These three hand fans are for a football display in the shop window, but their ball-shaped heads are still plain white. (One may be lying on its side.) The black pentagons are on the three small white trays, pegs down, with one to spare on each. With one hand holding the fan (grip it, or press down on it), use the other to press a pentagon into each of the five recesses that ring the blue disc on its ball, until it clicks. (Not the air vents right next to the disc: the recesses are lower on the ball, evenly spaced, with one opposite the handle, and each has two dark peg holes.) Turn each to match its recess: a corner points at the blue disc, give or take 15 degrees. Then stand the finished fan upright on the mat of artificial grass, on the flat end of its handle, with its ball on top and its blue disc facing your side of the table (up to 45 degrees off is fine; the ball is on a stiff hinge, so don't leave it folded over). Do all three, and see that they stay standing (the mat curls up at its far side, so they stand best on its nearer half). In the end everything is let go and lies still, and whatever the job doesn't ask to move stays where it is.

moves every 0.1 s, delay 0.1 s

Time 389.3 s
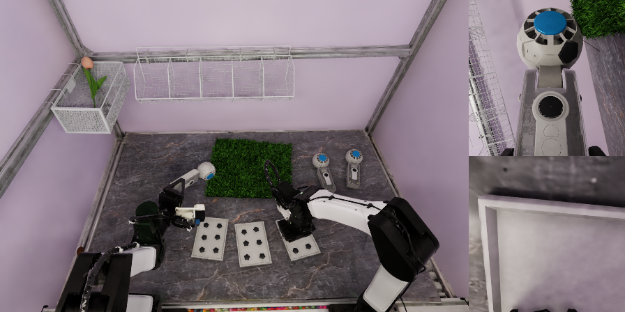C550 R546718344500600500594500535032 L453683376530512595475597495047

R502509496497498498492
R502508496497499499491
R502508497498499499495
R502507497498499499494
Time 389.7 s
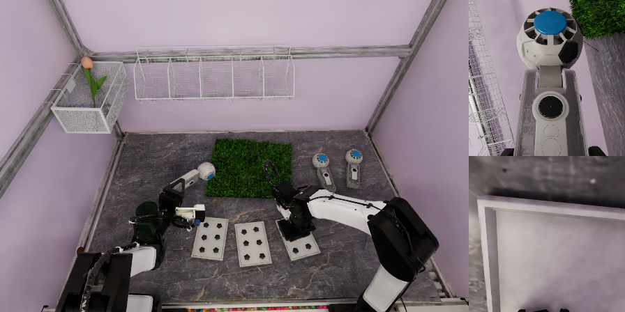C550 R547718344500600500593500536021 L453683376530512595475597495047

R502507497
R502508496498499499492
R502507496498499499493
R502508496498499499494
